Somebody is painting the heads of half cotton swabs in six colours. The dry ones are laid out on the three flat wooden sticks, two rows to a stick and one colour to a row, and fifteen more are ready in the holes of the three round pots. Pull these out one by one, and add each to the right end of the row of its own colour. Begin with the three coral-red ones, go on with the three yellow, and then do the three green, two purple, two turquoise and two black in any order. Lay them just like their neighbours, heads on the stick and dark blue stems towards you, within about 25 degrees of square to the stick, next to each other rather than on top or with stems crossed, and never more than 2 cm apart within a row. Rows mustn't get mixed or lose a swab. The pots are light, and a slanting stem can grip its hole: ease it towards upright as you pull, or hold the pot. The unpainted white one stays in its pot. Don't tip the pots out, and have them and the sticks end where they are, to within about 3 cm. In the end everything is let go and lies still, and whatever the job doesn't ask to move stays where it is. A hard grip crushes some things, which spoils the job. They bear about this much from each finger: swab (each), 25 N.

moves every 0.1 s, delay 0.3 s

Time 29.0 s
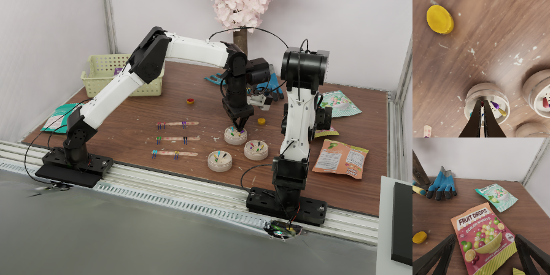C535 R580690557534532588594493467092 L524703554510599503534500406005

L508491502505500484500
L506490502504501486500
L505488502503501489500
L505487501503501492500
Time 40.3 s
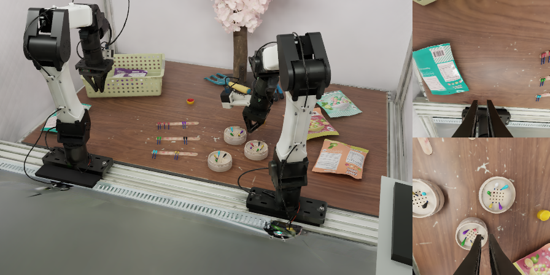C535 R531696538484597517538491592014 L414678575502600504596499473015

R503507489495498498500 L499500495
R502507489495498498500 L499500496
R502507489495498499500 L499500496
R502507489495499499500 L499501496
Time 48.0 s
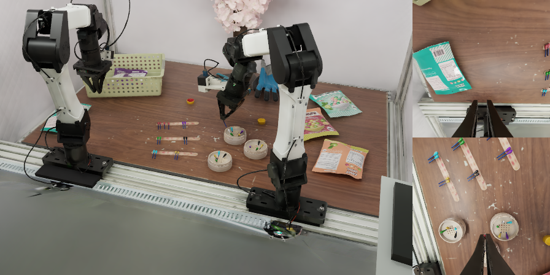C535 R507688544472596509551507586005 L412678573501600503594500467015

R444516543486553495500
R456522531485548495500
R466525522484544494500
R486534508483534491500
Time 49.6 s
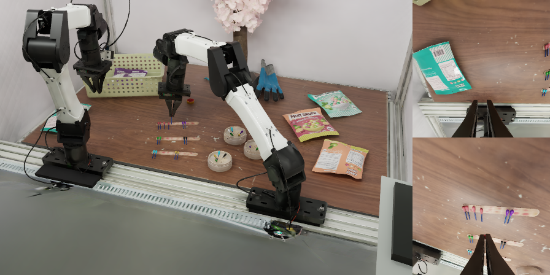C535 R470700569487599495599513504005 L412678573501600503594500467015

R502504501
R501502501
R501501500
hold
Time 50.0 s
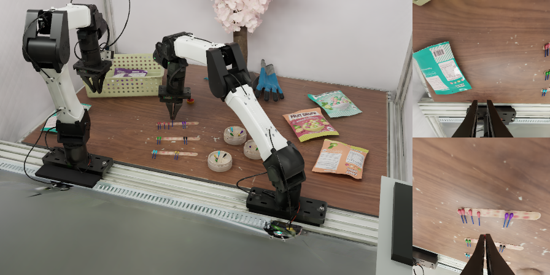C535 R471703569489599495599511503005 L412678573501600503594500467015

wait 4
R499506502
R498511504
R498515507501500499500
R499516509503501499500
R498511512505501499500
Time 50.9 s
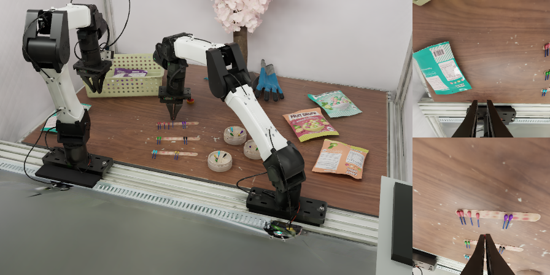C535 R471704569490599495599511503005 L412678573501600503594500467015

R499509514506501499500
R499509513505500499500
R499511512504501498500
R499511509503500498500
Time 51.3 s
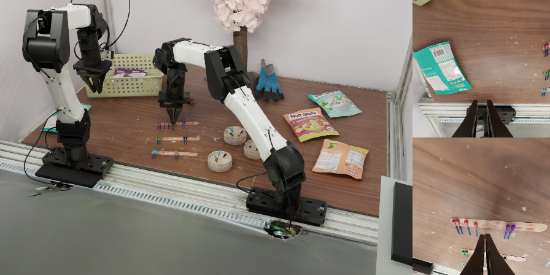C535 R471708571491600496600509503005 L412678573501600503594500467015

R500510508
R500502505502500500500
R500495503
R500495503
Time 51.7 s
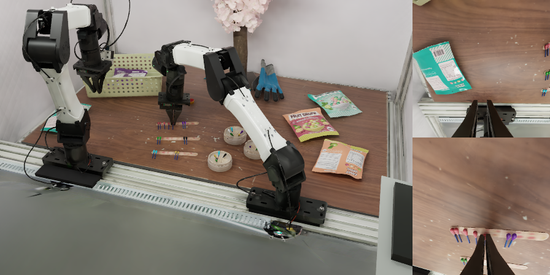C535 R471710572492600498600508504005 L412678573501600503594500467015

R500495503
R500495503
R500495503
R500495503
R500495503
R500495503
R500495503
R500495503
R500496503
R499496503
R499496502
R498496501
R498496501
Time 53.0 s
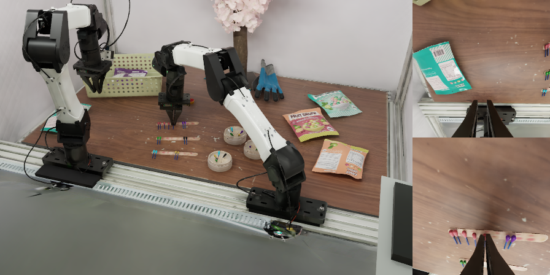C535 R471710573493600499600507504005 L412678573501600503594500467015

R498496500
R498497500
R499498499
R499498499
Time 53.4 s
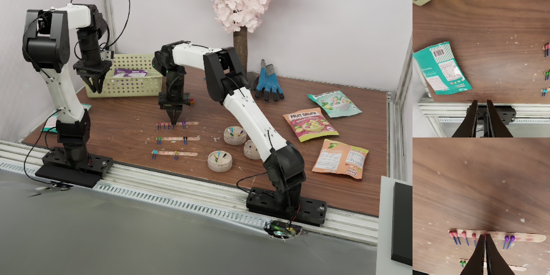C535 R471710573493600500600507504005 L412678573501600503594500467015

R499498499
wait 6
R499499500500500501506
R499499500500500501506
hold
hold
hold
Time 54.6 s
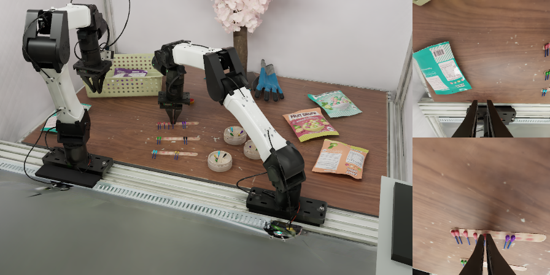C535 R471710573492600500600508504010 L412678573501600503594500467015

hold
hold
hold
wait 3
R502501499
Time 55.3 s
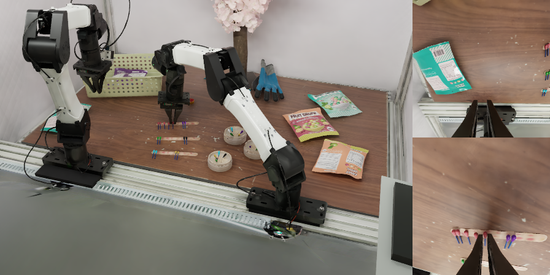C535 R471710573492600500600508504010 L412678573501600503594500467015

R501501499
R501501500
hold
hold
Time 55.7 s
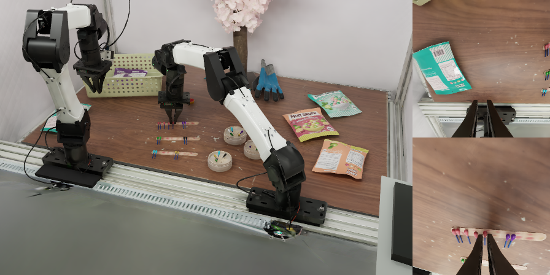C535 R471709573492600500600508504010 L412678573501600503594500467015

R499492502502500501500
R498483503503500502500
R498466503506500504505
R498452502508500505505
R509450486508492504500
R519454472507483503500
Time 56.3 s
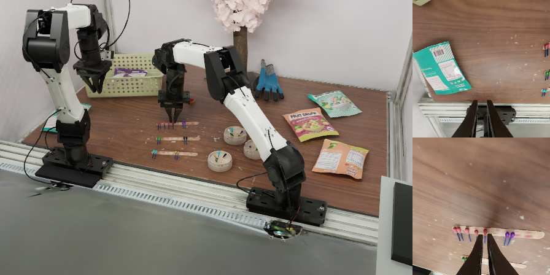C535 R471707573491600501600509504011 L412678573501600503594500467015

R533477450505468498500
R537494442505455497500
R538507438507446496500
R534510440508441497500
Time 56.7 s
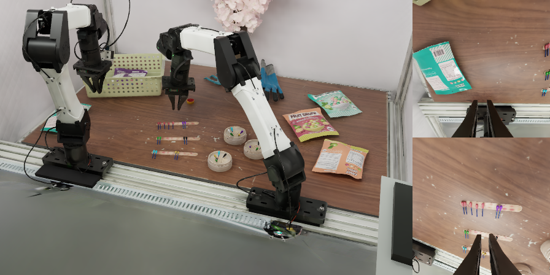C535 R476692566488599506599512512014 L412678573501600503594500467015

R530507443510438499500
R529504445512437500500
R527505449512440500500
R526507452511443500500
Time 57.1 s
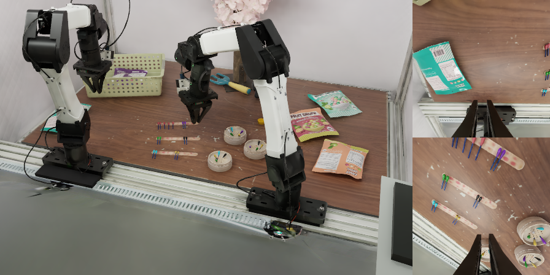C535 R492692543490600502582507556014 L412678573501600503594500467015

R518514465509452499500
R513520473506461499500
R503522488504473499500
R496520498503483500500
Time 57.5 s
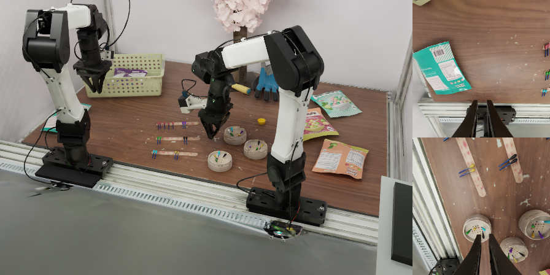C535 R502692524487599506540499591014 L412678573501600503594500467015

R492513504502490501500
R493509503501494501500
R495508501499496500500
R497509498498497499500
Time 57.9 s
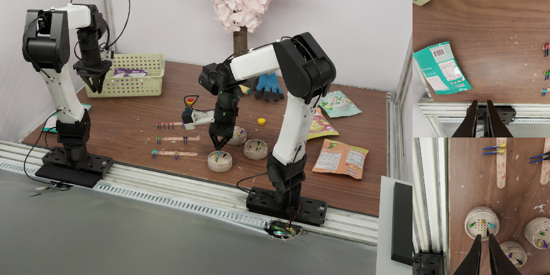C535 R505697519486599508517495598014 L412678573501600503594500467015

R498508497497497498500
R498509496497497498500
R499508496497498498500
R499505497
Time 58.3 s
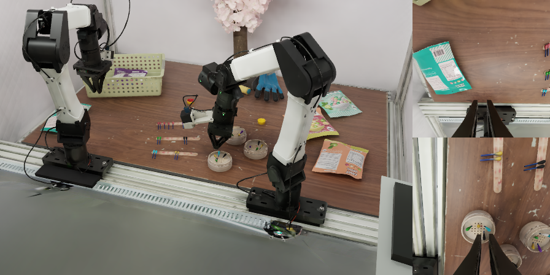C535 R504697520484598510514492599014 L412678573501600503594500467015

R499502499
hold
hold
hold
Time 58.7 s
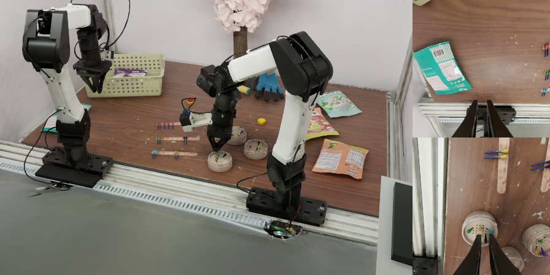C535 R504698520486599508512494599014 L412678573501600503594500467015

hold
R498501499498506502500
R495503498496512503500
R497507498494512502500
R499511497494509499500
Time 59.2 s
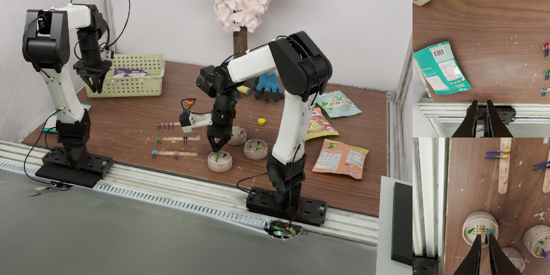C535 R504699519486599507512495599014 L412678573501600503594500467015

R502512497494506498500
R503512497495504497500
R503508498497503497500
R504506499498503497500
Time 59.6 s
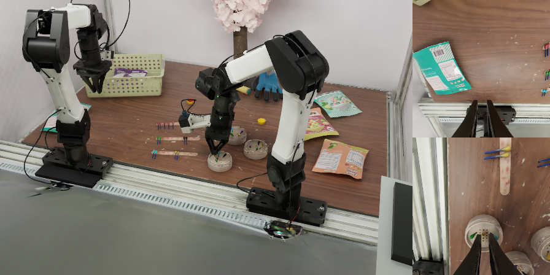C535 R503701518486599503519500598014 L412678573501600503594500467015

R503503500499503498500
R503501500500503499500
R503501501500503499500
R503501501
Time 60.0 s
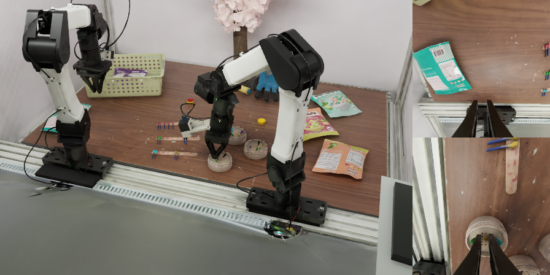C535 R503704518488599499520503598014 L412678573501600503594500467015

R503501500
R503501500
R503501500
R503500501
R502500501
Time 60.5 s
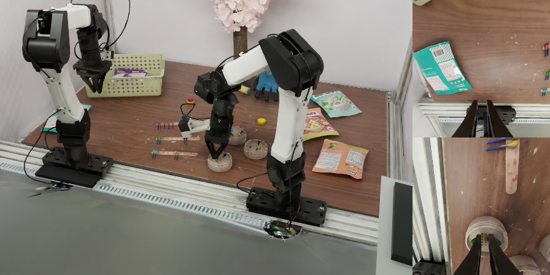C535 R503704518488599499521503598014 L412678573501600503594500467015

R502500501
hold
hold
hold
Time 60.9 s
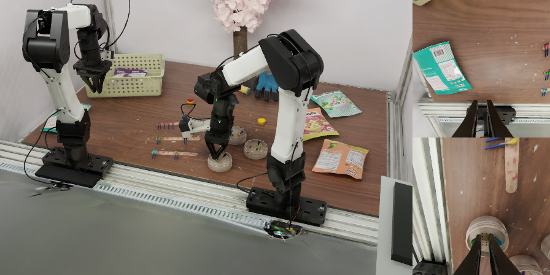C535 R504704517488599499522503597014 L412678573501600503594500467015

R500499500500500500491
R500499501500500500491
hold
hold
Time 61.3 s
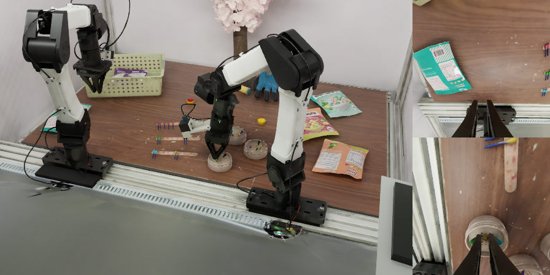C535 R504704518489599500523503597011 L412678573501600503594500467015

R497498502501499503500
R496497503502499505500
R496496504503499509507
R495494504503499512500
R495493504504499515500
R495493503504498515500
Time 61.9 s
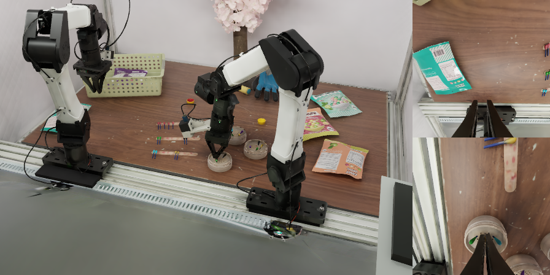C535 R504704518488599500523503597004 L412678573501600503594500467015

R494492501503497515500
R494492501503497514500
R493491501502497512500
R492489500502497510500
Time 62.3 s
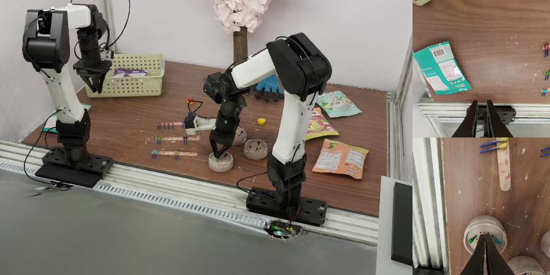C535 R505704518477597503525503597004 L412678573501600503594500467015

R491486500502497507500
R491485500501497506500
R492484500501497504500
R491482501501497504500
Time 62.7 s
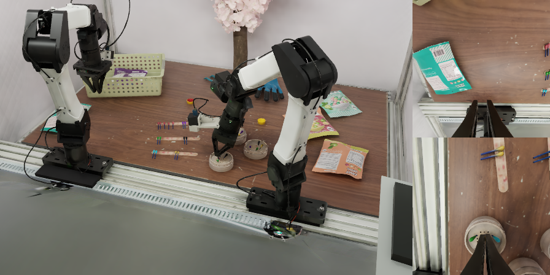C535 R505702518470595505525503597004 L412678573501600503594500467015

R491483503501498504500
R492486503502498504500
R493489501501498504500
R493490501501498504500
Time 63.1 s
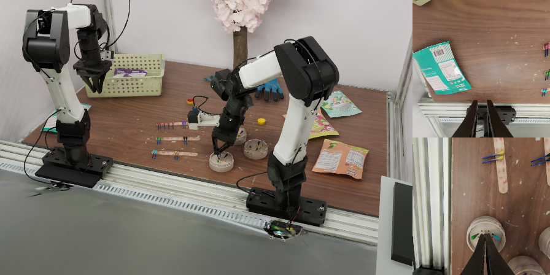C535 R504700518469595504524503597004 L412678573501600503594500467015

R493490502501498504500
R492490502501498504500
R493491502502498504500
R495493502502498503500
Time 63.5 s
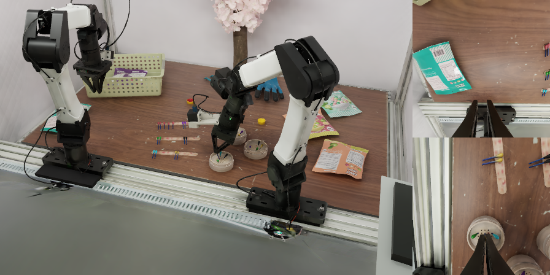C535 R504700518469595504524504597004 L412678573501600503594500467015

R497497500
hold
hold
hold
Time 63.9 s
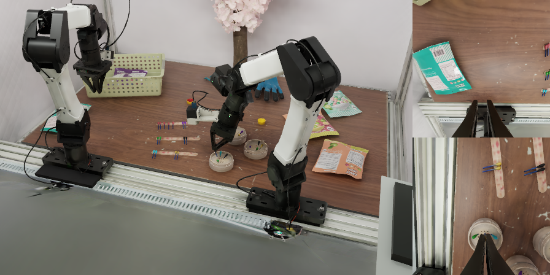C535 R503697519466594505523503597004 L412678573501600503594500467015

R498493502
R496486503501499500500
R491478504500505498500
R488475502498511496500
R483486503493527490500
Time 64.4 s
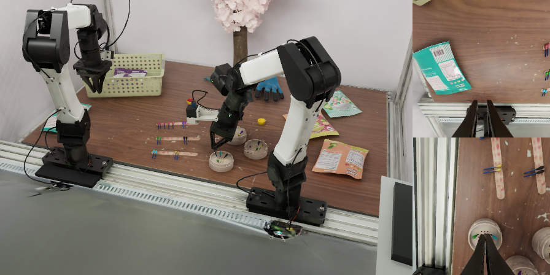C535 R502696519465594505522503597004 L412678573501600503594500467015

R482500506488542485500
R482515510483556482500
R484521513481566481500
R485520515480571483500
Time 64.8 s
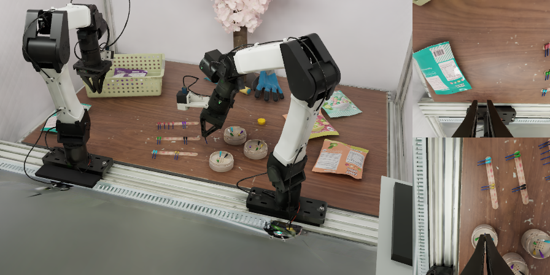C535 R494687521466594508530503595004 L412678573501600503594500467015

R485517515479573485500
R488520510479569487500
R491524504478566488500
R498530495479553488500
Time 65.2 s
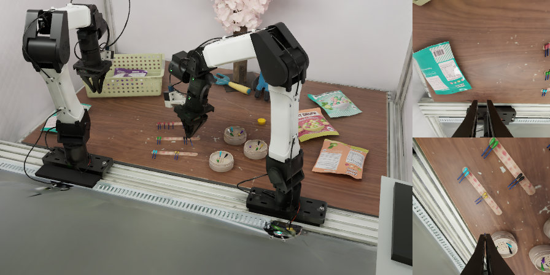C535 R484691525483599502576512564004 L412678573501600503594500467015

R502534491480543488500
R507528492486528489500
R509522494490518491500
R509513497495511493500
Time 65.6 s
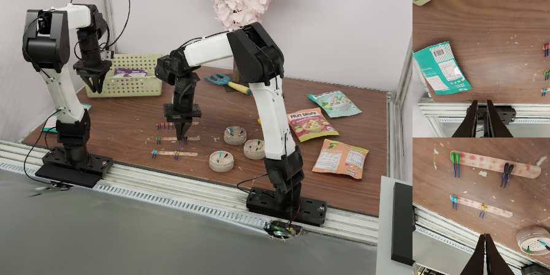C535 R478697528489599490599512511004 L412678573501600503594500467015

R509508499497507495500
R509508499498505495500
R509508499498504495500
R509508500498504495500
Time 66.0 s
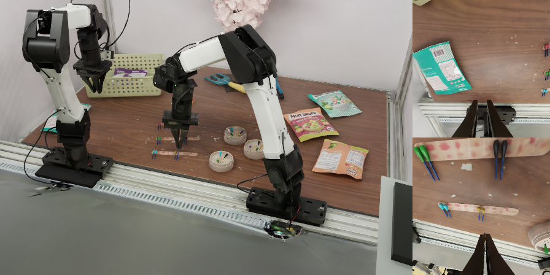C535 R477701526491598483600508494004 L412678573501600503594500467015

R509508500498503495500
R509508500498503495500
R508507500499502495500
R506504500499501497500
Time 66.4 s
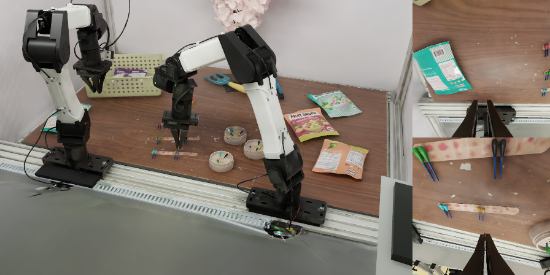C535 R477701525491598483599508493004 L412678573501600503594500467015

R504501500
R503500501
hold
hold
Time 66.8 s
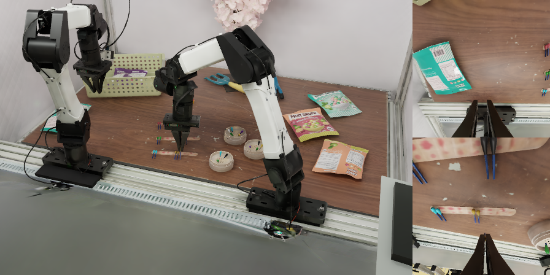C535 R479703525494598481599505490004 L412678573501600503594500467015

hold
hold
R499505503501501499500
R499509506502503498500
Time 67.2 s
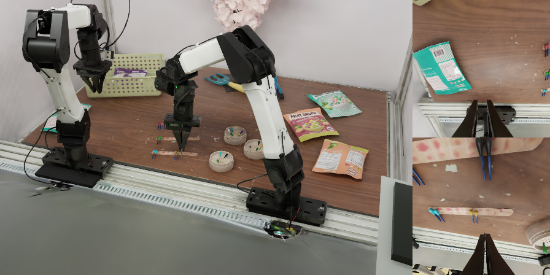C535 R480703525494598481599504490004 L412678573501600503594500467015

R499512509504503497500
R498513512505502498500
R497511514507502498500
R497510515507501498500
R497511515507501498500
R497513515507501498500
